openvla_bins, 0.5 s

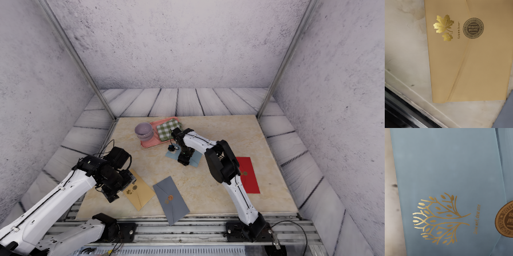R -32 192 871, 2 62 78, 35 -74 58, 73. L -307 280 640, 2 64 76, 66 -59 47, 72. Camera 802, -1 -66 -75

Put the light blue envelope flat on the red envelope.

129 129 128 129 128 128 197 128 128 128 128 128 128 212
